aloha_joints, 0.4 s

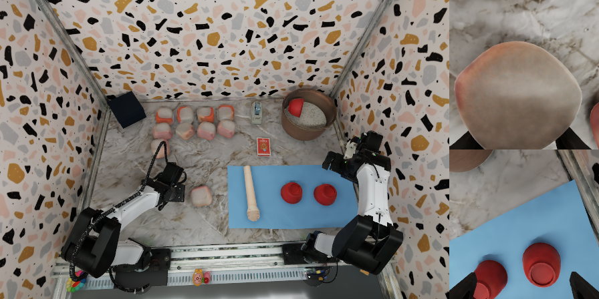R joints -27 77 63 -56 -7 3, 273 -419 152, 36 -4 -93, -45 -88 -14, 93. L joints -27 81 37 -29 -8 -22, 246 208 27, 31 0 -95, -6 -100 -2, 61. Camera -89 21 978, 49 -3 -87, -4 -100 1
[-0.471, 1.418, 0.642, -0.514, -0.147, -0.384, 0.65, -0.465, 1.349, 1.091, -0.970, -0.121, 0.053, 0.99]

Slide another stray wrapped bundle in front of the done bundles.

[-0.413, 1.626, 0.841, -0.457, -0.131, -0.336, 0.64, -0.459, 1.544, 1.332, -1.025, -0.306, 0.147, 1.00]
